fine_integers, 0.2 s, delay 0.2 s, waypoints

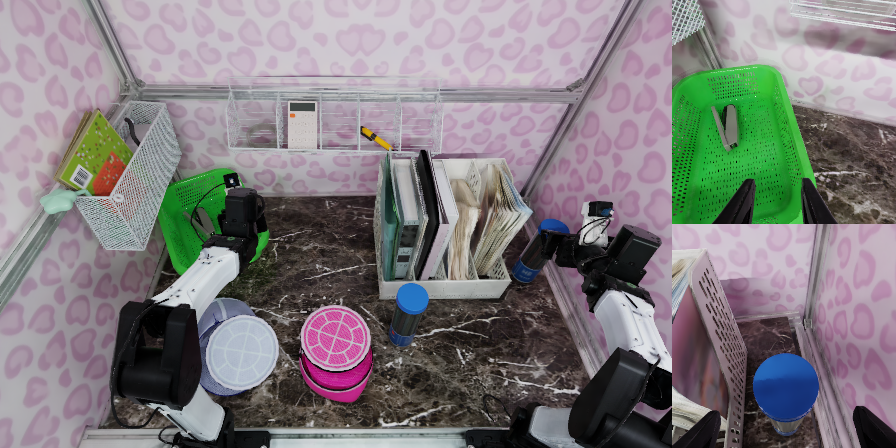R 384 -459 234, 90 -9 -42, -11 -99 -1, 91. L 483 297 216, 85 26 -46, 29 -96 0, 34. Camera -118 60 885, 64 0 -77, 0 -100 -1
38435,-45914,23377,25986,-1451,16645,9120,48325,29684,21615,-25343,-3791,-15368,3426

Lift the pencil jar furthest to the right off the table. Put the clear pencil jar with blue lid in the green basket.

38202,-47064,22056,26696,-2040,15246,9120,42483,16881,22772,-27472,1840,-15664,3424
